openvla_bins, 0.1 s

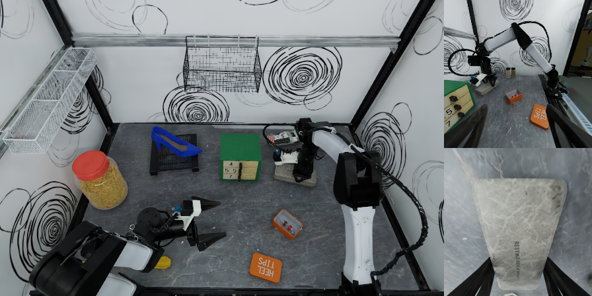R 306 100 1005, -1 64 76, 25 -74 63, 67. L -9 199 705, 98 -17 5, 16 75 -64, 90. Camera 861, 1 -64 -76

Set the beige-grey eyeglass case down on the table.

129 127 128 129 128 128 154 128 128 128 128 128 128 248
